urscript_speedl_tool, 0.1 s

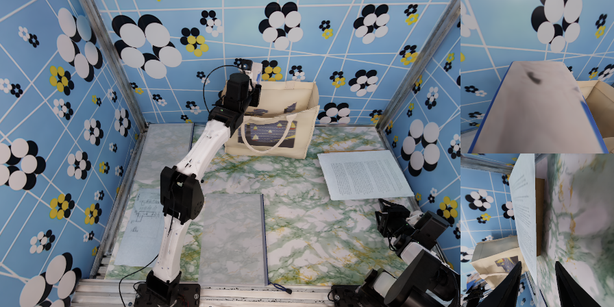R 493 814 379, -3 48 88, 1 88 -48, 49. L 47 545 729, 27 21 94, 96 1 -28, 56. Camera 893, -3 79 61, 100 4 0

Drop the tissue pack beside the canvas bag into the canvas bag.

speedl(in_tool([0.000, 0.000, 0.000, 0.00, 0.00, 0.00]), a=5) # right
rq_move(123) # right
speedl(in_tool([-0.020, -0.001, 0.009, 0.01, -0.06, 0.01]), a=5) # left
rq_move(118) # left
